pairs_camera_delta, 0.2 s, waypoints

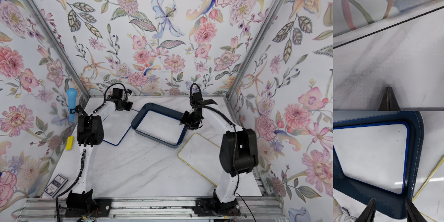R 103 87 806, -38 46 81, 83 56 7, 41. L -279 -42 1051, 25 2 97, 92 31 -24, 0. Camera 794, 0 -64 -77

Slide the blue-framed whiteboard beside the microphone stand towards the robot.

R: grip=-1 | L: position x=-8 y=+21 z=-3 rotation rx=-1.3 ry=-0.5 rz=+0.0
